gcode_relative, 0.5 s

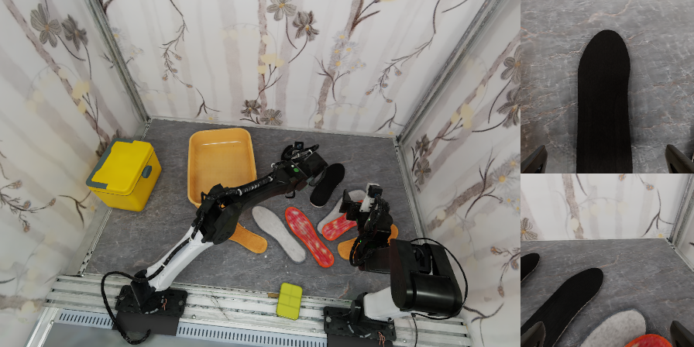R 369 -318 117, 98 -2 -19, -2 -100 -1, 98. L 470 -96 74, 70 3 -71, 2 -100 -1, 93. Camera -116 -13 892, 57 4 -82, 9 -100 2

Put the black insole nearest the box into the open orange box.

T1 G91 G1 X-46.3 Y24.0 Z-49.0 A-1.6 B17.7 C8.8 S92.4
T2 G91 G1 X-6.5 Y-3.5 Z-27.2 A-1.7 B-1.3 C-0.6 S93.3
